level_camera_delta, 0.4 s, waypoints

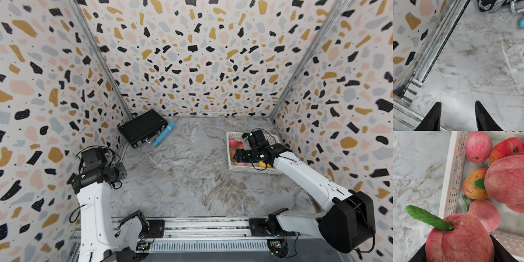R 250 651 363, -20 89 41, 98 17 9, 62. L -359 615 253, -25 87 42, 86 -1 51, 40. Camera 790, 1 77 64, 100 -2 0

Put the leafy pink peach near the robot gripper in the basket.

R564528499498506501479 L500500500500500500501
